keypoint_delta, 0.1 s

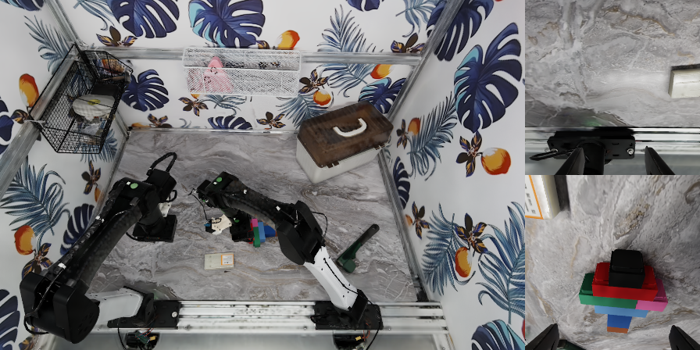R -29 863 378, 30 95 -1, -15 6 99, 85. L -271 775 303, -2 100 -5, 100 2 -1, 49. Camera 946, 2 82 57, 100 -2 0

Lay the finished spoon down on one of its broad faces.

R501482500490507504488498513 L500500500505500500496500500
